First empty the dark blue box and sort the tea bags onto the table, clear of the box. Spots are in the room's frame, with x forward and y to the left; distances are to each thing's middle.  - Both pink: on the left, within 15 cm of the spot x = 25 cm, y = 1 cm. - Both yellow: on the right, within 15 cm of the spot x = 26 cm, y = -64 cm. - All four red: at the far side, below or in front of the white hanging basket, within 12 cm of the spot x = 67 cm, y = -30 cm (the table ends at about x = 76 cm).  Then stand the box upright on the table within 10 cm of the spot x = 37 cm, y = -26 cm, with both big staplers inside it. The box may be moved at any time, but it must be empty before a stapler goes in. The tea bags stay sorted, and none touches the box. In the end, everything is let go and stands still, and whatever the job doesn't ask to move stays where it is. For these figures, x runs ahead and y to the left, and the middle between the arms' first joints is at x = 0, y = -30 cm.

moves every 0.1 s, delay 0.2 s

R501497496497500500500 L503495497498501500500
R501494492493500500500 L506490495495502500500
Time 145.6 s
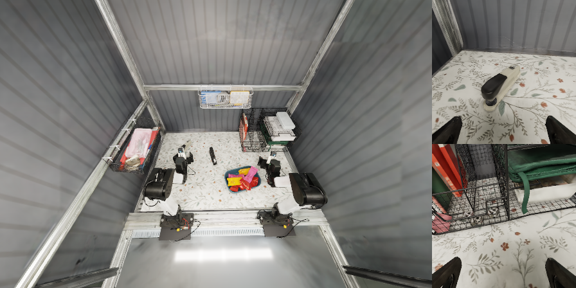C551 R597705383515537592598508481088 L436699391483525596599502517089

R507487481491502501500 L525485488493506500500
R512480473491504501500 L544481483493511499500
R514487469484505503500 L563491475488516497500
R512499467475505505500 L569503470483518497500
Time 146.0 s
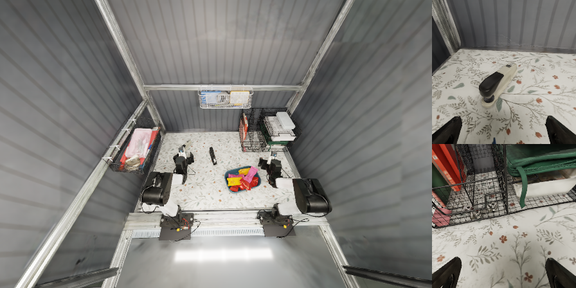C551 R598702378516542589598507479088 L443695389490528595599502510089

R510507467467504508500 L572509466478518498491
R508509464463504510500 L572510466476518498491
R508508460459505512500 L571508465474518500485
R507506457458505514500 L568508464473517502489
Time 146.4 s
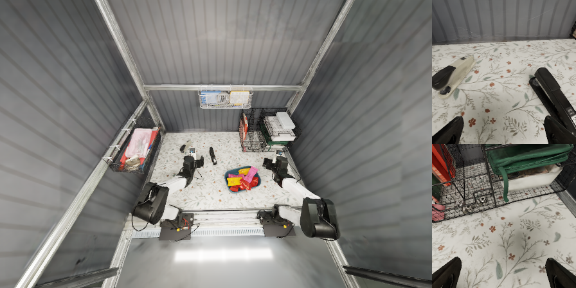C551 R603697372518561577596506473088 L469694379514542590599499485080

R508504459459506514500 L569508462472517504494
R508506459460506515500 L569509461471516506500
R508504467469506512500 L568514460470515510500
R509500475477506510500 L565515459470514512500
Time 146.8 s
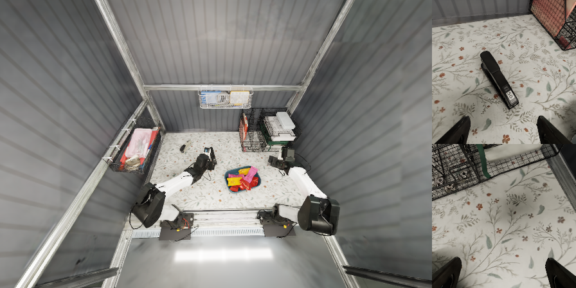C551 R607695366515583554594506465088 L491691371529558576595495468070

R504499482486503506500 L563514458471513514500
R500498488492501504500 L561512458473512515500
R497498491496500503500 L560511459475511517500
R497497494498500502500 L558510459477511518500
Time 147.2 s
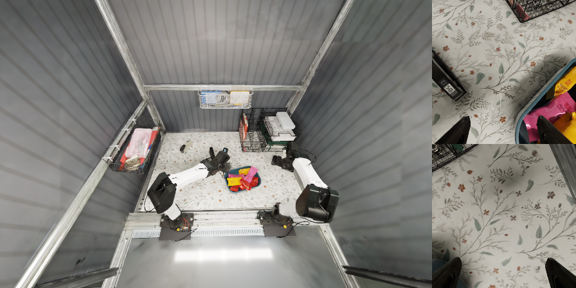C551 R611696361510593534591505458088 L518692362535577553587493452070

R499496497 L552509462481509517500
R499495498 L547509464484508516500
R500495499 L535508470487506514500
R500495500 L528507476490505512500
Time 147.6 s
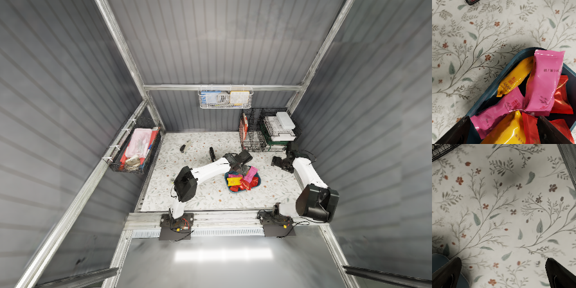C551 R610696359509594532591506458088 L543692353532588535580494441070

R500497500 L518506483493503509500
R500498500 L513504488495502506500
L503505490496501505500
R500498501 L496505492497500505500
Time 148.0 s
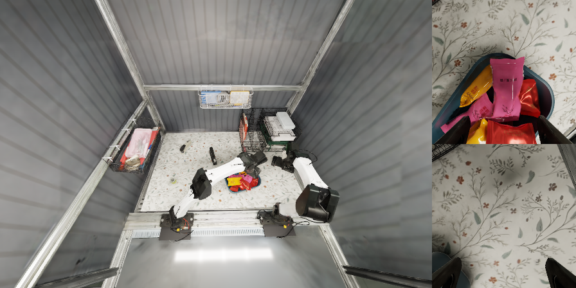C551 R610696359508595531591506458088 L558691348530591527577494436070

R500498501 L493506493497499505500
L494505495498499504500
L496504495498499503500
L497505496498500503500
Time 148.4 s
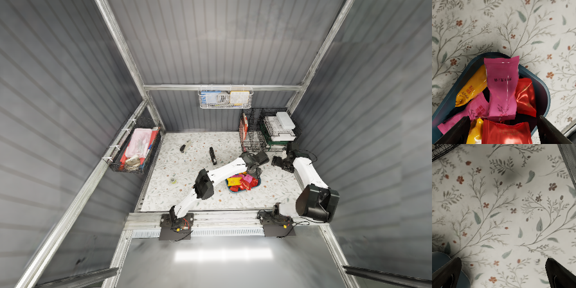C551 R610695359508595531591506458088 L559691347528592526576495436070

L497504496499500503500
L498503497
L498502498
hold
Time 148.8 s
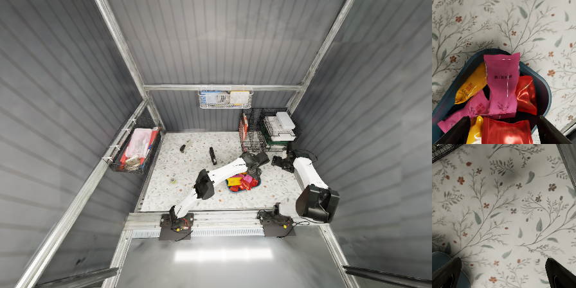C551 R610695359508594532591506458088 L558692346526593525577495436070

hold
L500500502
L500500502
L500500502
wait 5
L504508504500501500494
L507517506500502501494
L509527508
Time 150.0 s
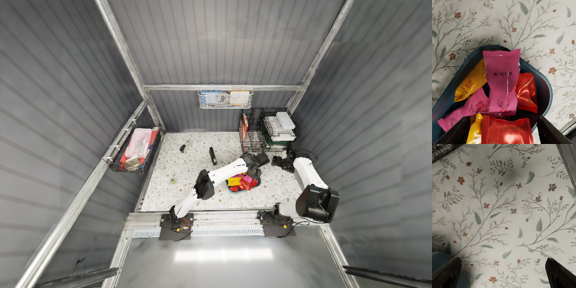C551 R610695359508594532591506458088 L558693345525594524577496436068

L511532508500502502500
L510530508
L508529508
L506524508
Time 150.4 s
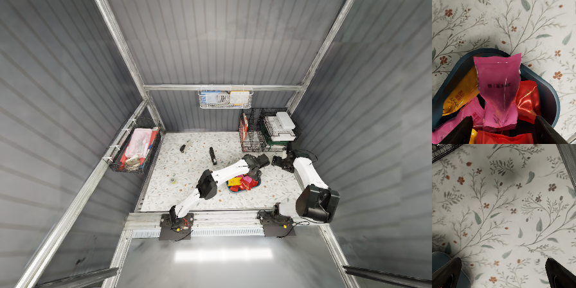C551 R610695359508594532591506458088 L560701346524594524576497435065

L504522507
L503521506
L503521505500501501500
L501516504
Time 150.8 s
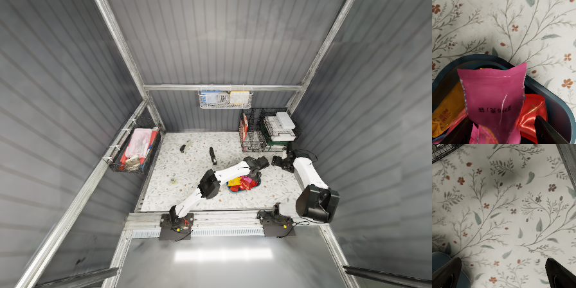C551 R610695359508594532591506458088 L562709348524594524576497435065

L499512502
L498505502
L497503502
L497502501
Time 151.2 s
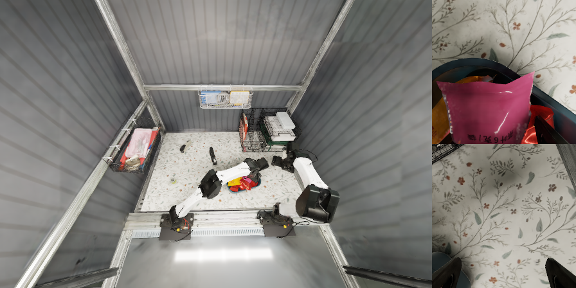C551 R610695359508594532591506458088 L563712349523594524576497435065

L496502501
L496500501500501501491
L497497501500501501491
L498495500500500500482
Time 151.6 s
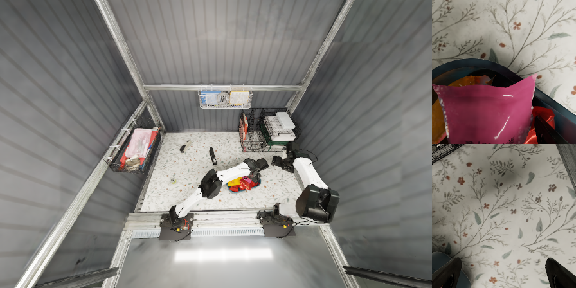C551 R610695359508594532591506458088 L563714349523594524576498435061

L499495500500500500482
L498495498499500501482
L497496498499500501482
L494487496499500502491
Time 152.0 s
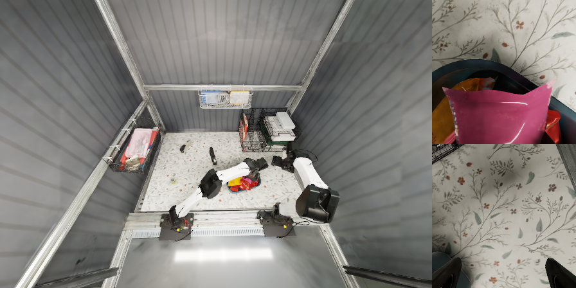C551 R610695359508594532591506458088 L563714349523594524576498435047

L492479494499500502491
R500500499499499500500 L491462493499500501491
R500501498 L490448492500500499490
R490501497497489498500 L481435493501499496490
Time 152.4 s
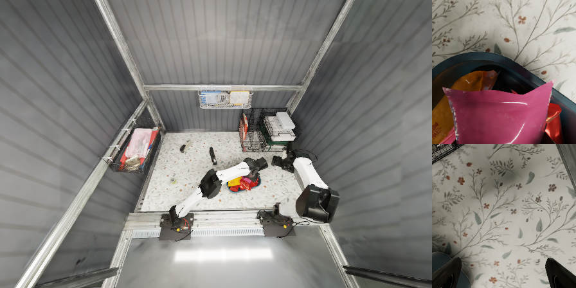C551 R610695359508594532591506458088 L561712348520595523576499435047

R481501495494480497500 L469430492502498495490
R469500494492467494500 L450439493502495495490
R460500493490456493500 L439450496503493495490
R454501492487446491500 L428471499502490496490
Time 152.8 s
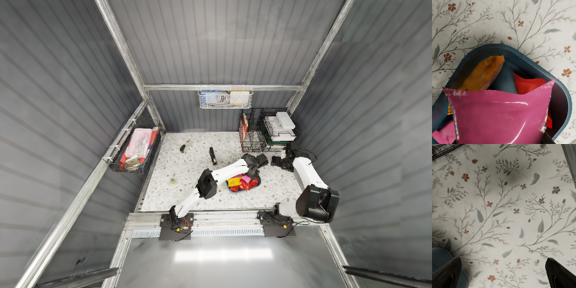C551 R606694360506595532596503471088 L553696346521595523576499436047

R453503490486440490500 L427484502502489495490
R452505490485436489500 L424492501502487496490
R454507488484435489500 L423492500503486496490
R455506488484434490491 L423490499503484495490
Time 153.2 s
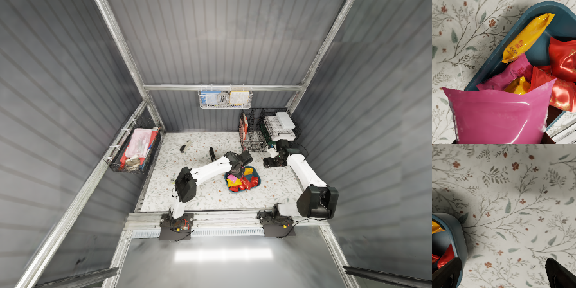C551 R592692361500596528598494520088 L529692345517596524582500443047

R456505488485434490491 L422491499503482495490
R455505487485434491486 L421493499503479496490
R454505486485434492490 L421495498503478497490
R456505487486440493495 L423496499503475497490
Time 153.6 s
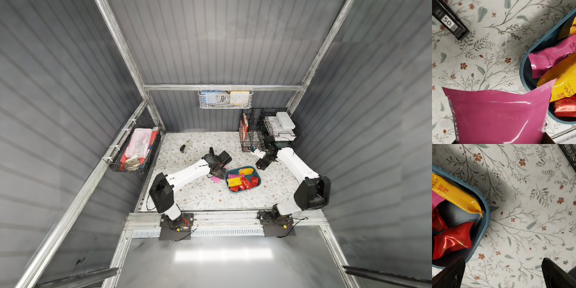C551 R574690362496599516558489581076 L497692344513595527592499460047

R458506486486446493500 L424497500503474497490
R464506487488458495500 L432504502504474497490
R470507489490468496500 L439512504504475497490
R485508488491481496500 L456525506504480498490
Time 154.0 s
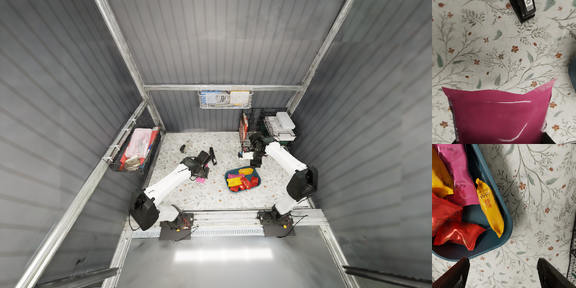C551 R560689362495600509511492599071 L473692345507594532599498484047

R495509488491489497500 L469533509505484497490
R501509487491494497500 L484537510505490497490
R503509488492496497500 L492536511505493497490
R502509489492498497500 L499529513506496497490
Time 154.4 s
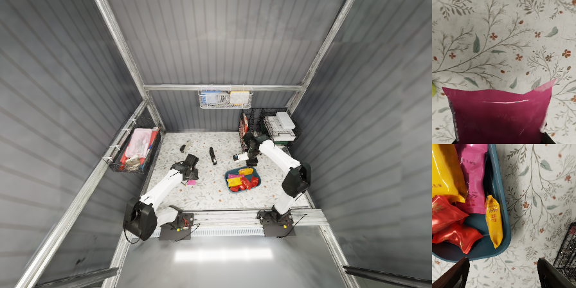C551 R554689363496600506491493599071 L457703344499595532600499506047

R502509489492498498500 L502527512505498497490
R502508490493499498500 L502523507503498498490
R501505493496499499500 L502520504501499499490
R500502495 L502511504
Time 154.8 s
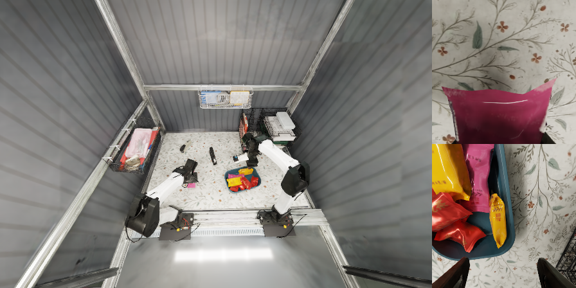C551 R554690361497600502489498599071 L454715344498595532600499510047

R499502497 L502504504
R499502498 L502499504502499498490
R500502498 L502498502
R500502499
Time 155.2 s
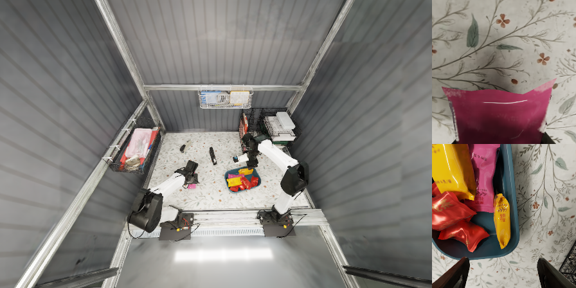C551 R554691360498600500488500599071 L455719345498595532600499510047

R501502499
hold
hold
hold
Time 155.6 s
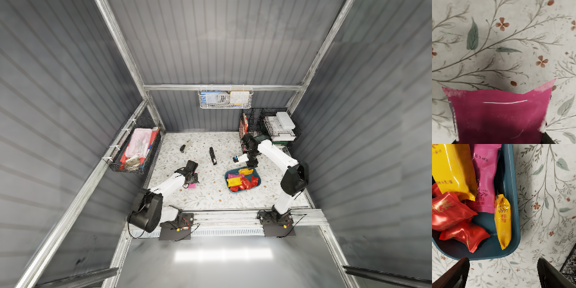C551 R554691360498600499488500599071 L455719345498594533599499510047

hold
hold
hold
hold
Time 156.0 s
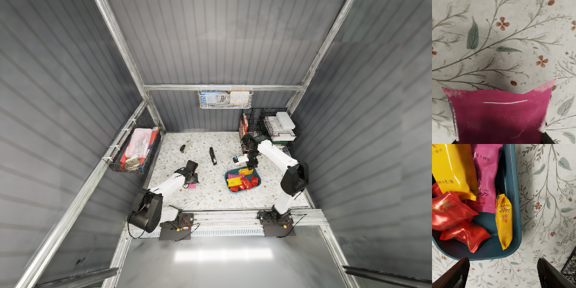C551 R554691359498600499488501599071 L455719345498594533599498511047

hold
hold
R501504503504500501491 L500501500500500500522
R502509505508499502491 L500502500500500500522
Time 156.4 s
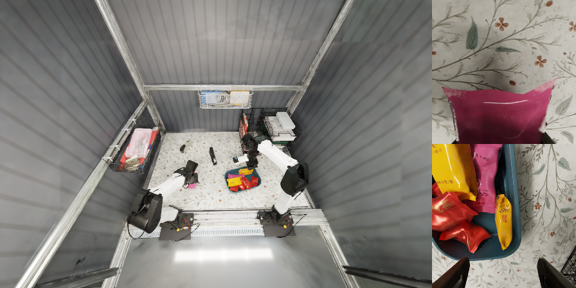C551 R554691360498600499488501599071 L455719345499594533599498511047

R506513503513499502485 L499502499499500501515
R508510504517498503489 L499502497
R507510507519498503494 L498494492497500501500
R506512510519498502500 L497487486496501502500
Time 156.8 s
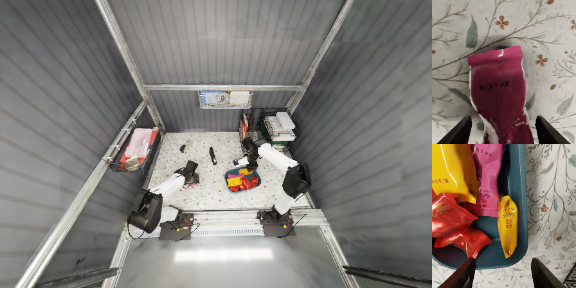C551 R556697357497600501487498599055 L455719345499594533599498511067

R503518513514499501500 L496474483496501502500
R502523515510500500500 L497462484497501502500
R500523517508500500500 L499452489498500501500
R500524516506501500500 L499448492
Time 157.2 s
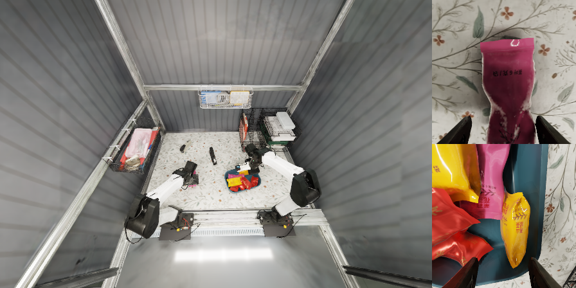C551 R558704355495599511486488598052 L454715342498595531599498511067

R500524514504501499500 L499454497499499501500
R501523512503501499500 L500461500500499501500
R501519509503500498500 L499478498
R503517504 L498489497
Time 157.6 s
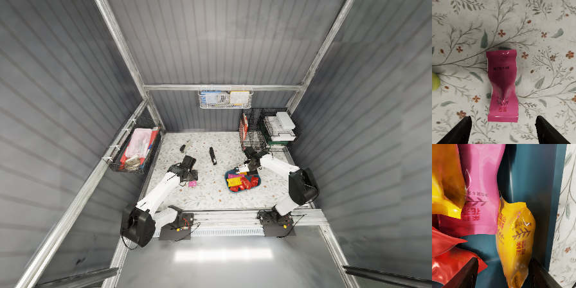C551 R557713357494599515485485598052 L455697342500594534599496511067

R503511503501500498500 L498495497
R504507504 L498496499
R504504505501501498491 L499495501
R503503504501500498491 L499495503
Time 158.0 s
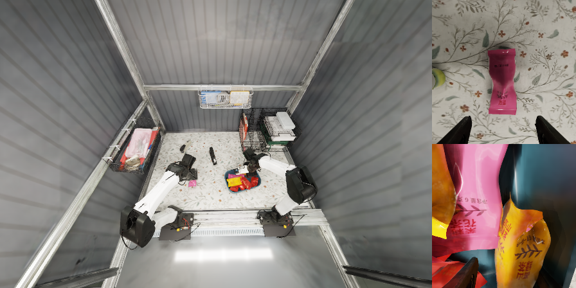C551 R557717356495599514485485598052 L455696341500595532599497511067

R503503503501500498482 L499496503
R504503503501500498482 L499499502
R504503503500501498482
R503502502500501498482
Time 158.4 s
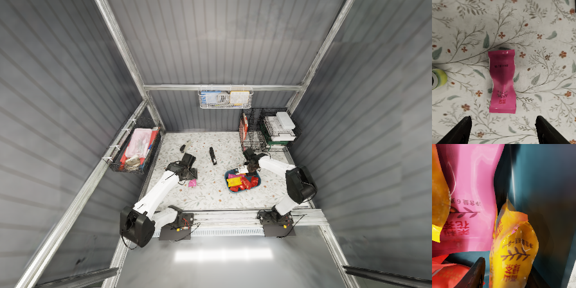C551 R557717357494599515485484598028 L455694342499594534599497511067

R503502502500500498485
R503501501500500498487
R502501501500500499491
R502501501500500499491
